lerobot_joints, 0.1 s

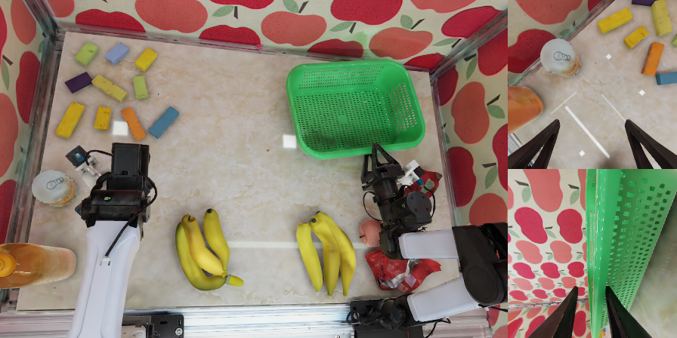R joints 3 107 18 82 -3 88, 399 -268 104, 99 11 -12, -12 -2 -99, 36. L joints -2 81 56 -49 -21 -44, 294 352 118, 28 35 -89, 71 -70 -5, 89. Camera 149 194 849, 26 -19 -95, -5 -98 19
{"right_j1.pos": 3.2, "right_j2.pos": 106.8, "right_j3.pos": 17.9, "right_j4.pos": 82.3, "right_j5.pos": -2.8, "right_j6.pos": 88.1, "right_grip.pos": 40, "left_j1.pos": -2.2, "left_j2.pos": 80.7, "left_j3.pos": 56.2, "left_j4.pos": -48.7, "left_j5.pos": -21.4, "left_j6.pos": -43.7, "left_grip.pos": 100}

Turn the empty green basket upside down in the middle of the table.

{"right_j1.pos": 3.9, "right_j2.pos": 107.7, "right_j3.pos": 18.0, "right_j4.pos": 82.4, "right_j5.pos": -2.5, "right_j6.pos": 88.9, "right_grip.pos": 40, "left_j1.pos": 7.0, "left_j2.pos": 85.4, "left_j3.pos": 56.1, "left_j4.pos": -38.5, "left_j5.pos": -31.8, "left_j6.pos": -49.2, "left_grip.pos": 100}
